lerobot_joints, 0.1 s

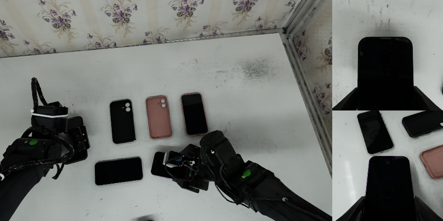R joints 29 90 43 -9 -26 -32, 269 -63 65, 24 63 -74, 94 -34 1, 71. L joints -10 105 69 -34 -8 -18, 397 250 54, 37 7 -93, 16 -99 -1, 75. Camera 174 -15 761, 37 -5 -93, -13 -99 0
{"right_j1.pos": 29.2, "right_j2.pos": 89.5, "right_j3.pos": 42.8, "right_j4.pos": -9.0, "right_j5.pos": -25.7, "right_j6.pos": -32.3, "right_grip.pos": 77, "left_j1.pos": -10.5, "left_j2.pos": 105.1, "left_j3.pos": 68.9, "left_j4.pos": -33.5, "left_j5.pos": -8.1, "left_j6.pos": -18.4, "left_grip.pos": 80}

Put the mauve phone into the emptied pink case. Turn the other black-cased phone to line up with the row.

{"right_j1.pos": 37.5, "right_j2.pos": 84.1, "right_j3.pos": 38.4, "right_j4.pos": 3.0, "right_j5.pos": -8.6, "right_j6.pos": -8.2, "right_grip.pos": 60, "left_j1.pos": -11.4, "left_j2.pos": 106.2, "left_j3.pos": 72.8, "left_j4.pos": -27.8, "left_j5.pos": -4.9, "left_j6.pos": -10.7, "left_grip.pos": 60}
